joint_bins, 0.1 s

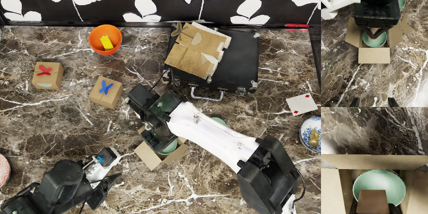R joints 49 120 99 -65 1 7, 278 11 77, 6 5 -100, 66 -75 0, 28. L joints -43 37 31 -35 4 4, 168 131 156, 50 -57 -65, -75 -66 0, 30. Camera -1 -3 939, 40 2 -92, 1 -100 -2

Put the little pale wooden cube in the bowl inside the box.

128 129 126 131 128 128 63 128 128 128 128 128 128 82
